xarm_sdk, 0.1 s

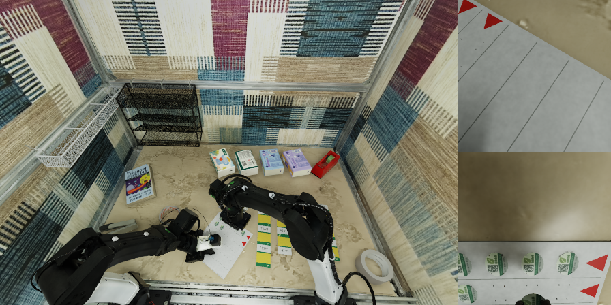R 249 -10 46, -3 -5 -100, -54 -84 6, 12. L 159 83 16, 0 -66 -75, -100 0 -1, 0. Camera -102 -1 834, 69 3 -72, 3 -100 -1
right.set_servo_cartesian([248.5, -9.9, 46.2, 176.6, 0.1, -32.5])
right.set_gripper_position(113)
left.set_servo_cartesian([159.0, 82.5, 15.8, -179.5, -41.2, -90.3])
left.set_gripper_position(0)

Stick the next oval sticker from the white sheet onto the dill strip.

right.set_servo_cartesian([259.4, -49.1, 70.4, 179.2, 0.1, -27.4])
right.set_gripper_position(60)
left.set_servo_cartesian([156.2, 87.6, 10.2, -180.9, -39.5, -88.9])
